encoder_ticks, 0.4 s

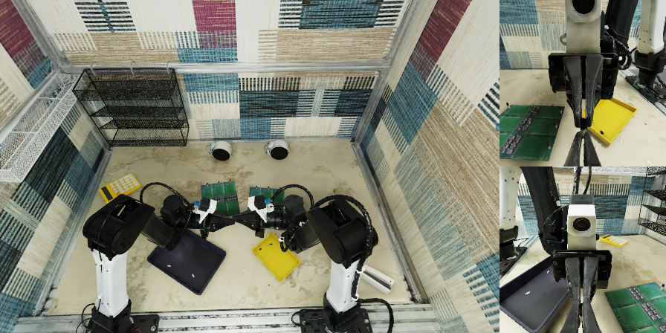R joints 24 107 30 75 -62 -2, 276 -26 138, 9 100 -1, 100 -9 -1, 4. L joints -27 119 39 78 69 1, 278 -5 111, -8 -100 -1, -100 8 2, 3. Camera -127 -61 884, 63 -1 -77, -3 -100 -1
2322,3266,2388,2907,1344,2030,4,1746,3401,2494,2936,2830,2060,3

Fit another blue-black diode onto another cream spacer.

2319,3289,2392,2911,1335,2035,0,1747,3400,2492,2942,2830,2061,0
